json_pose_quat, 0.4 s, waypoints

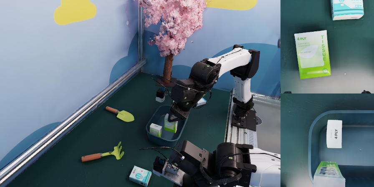R 290 65 162, 44 2 -90, 1 -100 -2, 19. L 187 308 92, 41 -4 -91, 3 -100 5, 75. Camera 157 611 651, 38 -74 -56, -89 -46 0
{"right": {"position": [0.290, 0.065, 0.162], "rotation": [0.009, -0.974, -0.005, -0.228], "gripper": 0.019}, "left": {"position": [0.187, 0.308, 0.092], "rotation": [0.023, 0.977, 0.021, 0.212], "gripper": 0.075}}

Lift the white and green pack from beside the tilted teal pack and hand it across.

{"right": {"position": [0.289, 0.058, 0.158], "rotation": [-0.009, -0.974, -0.002, -0.225], "gripper": 0.016}, "left": {"position": [0.178, 0.323, 0.084], "rotation": [-0.012, 0.978, 0.062, 0.198]}}
